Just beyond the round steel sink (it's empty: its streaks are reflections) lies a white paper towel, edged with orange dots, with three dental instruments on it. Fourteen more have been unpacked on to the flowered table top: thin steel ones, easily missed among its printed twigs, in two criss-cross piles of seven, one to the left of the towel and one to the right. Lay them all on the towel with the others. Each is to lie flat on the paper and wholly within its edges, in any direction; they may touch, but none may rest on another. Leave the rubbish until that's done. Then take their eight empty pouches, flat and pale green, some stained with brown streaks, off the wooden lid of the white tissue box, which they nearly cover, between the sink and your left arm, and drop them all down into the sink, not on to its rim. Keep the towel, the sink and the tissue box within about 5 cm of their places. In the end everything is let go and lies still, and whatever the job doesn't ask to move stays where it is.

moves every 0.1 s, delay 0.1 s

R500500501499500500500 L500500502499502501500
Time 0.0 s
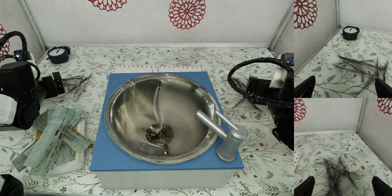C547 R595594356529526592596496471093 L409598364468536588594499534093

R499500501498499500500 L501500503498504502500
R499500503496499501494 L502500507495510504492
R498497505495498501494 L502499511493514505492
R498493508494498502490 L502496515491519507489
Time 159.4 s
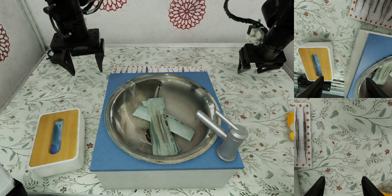C547 R585596369501595530600501495059 L459573343500600499598500520066

done
